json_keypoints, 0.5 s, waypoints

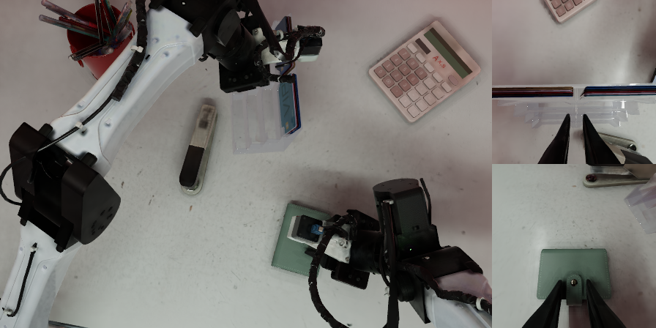R 240 -90 29, 6 64 -77, 99 -11 -1, 34. L 473 37 97, 8 -37 -92, -97 -24 1, 16. Camera 158 -5 817, 23 6 -97, 18 -98 -1
{"right": {"points": [232.5, -166.8, 121.4, 213.1, -87.6, 29.4, 266.4, -93.4, 28.7]}, "left": {"points": [463.1, 81.4, 207.5, 455.9, 32.3, 96.9, 490.4, 40.7, 96.6]}}

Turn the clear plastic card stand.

{"right": {"points": [232.5, -166.8, 121.4, 213.1, -87.6, 29.4, 266.3, -93.4, 28.7]}, "left": {"points": [465.0, 75.1, 198.7, 458.2, 25.4, 88.2, 492.2, 33.8, 88.0]}}
